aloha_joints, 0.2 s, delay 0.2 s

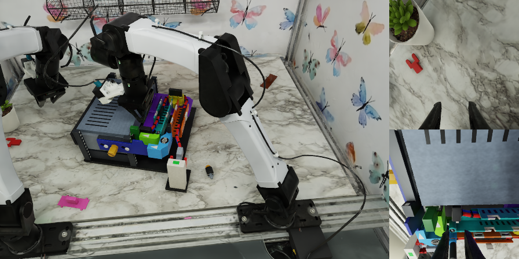R joints 52 127 125 -90 1 -21, 259 24 160, -1 -2 -100, 96 -29 0, 21. L joints -6 114 92 -62 -24 -47, 405 332 116, 14 40 -91, 68 -70 -21, 36. Camera -307 -70 685, 69 -6 -72, -10 -100 -1
[-0.099, 1.987, 1.603, -1.084, -0.420, -0.824, 0.37, 0.908, 2.215, 2.184, -1.571, 0.016, -0.370, 0.23]

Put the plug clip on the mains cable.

[-0.076, 1.949, 1.357, -0.894, -0.612, -1.175, 0.37, 0.908, 2.215, 2.184, -1.571, 0.016, -0.370, 0.22]
